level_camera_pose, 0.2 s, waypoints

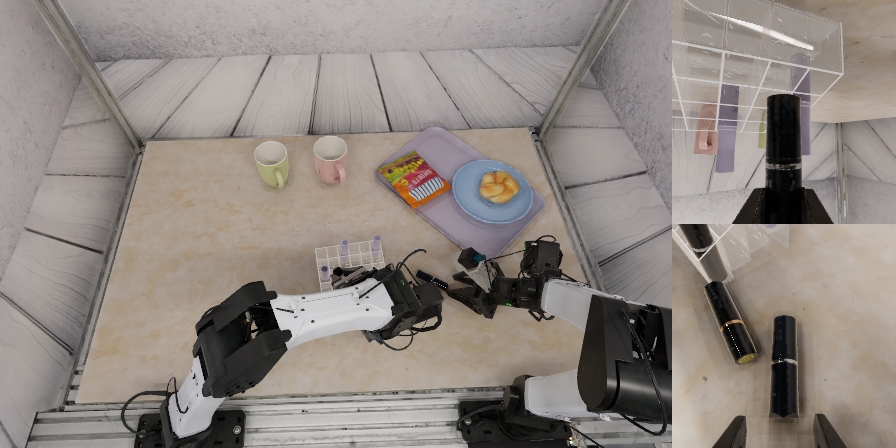R 254 832 357, -68 63 38, 50 3 86, 39. L 2 754 344, -42 58 70, -85 2 -52, 19. Camera 873, -1 85 53, 100 1 0
R564708339432563538550503586039 L500689336458558570415502448019

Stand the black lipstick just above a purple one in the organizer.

R562710341433563538550502586040 L500692336458557570415501448008
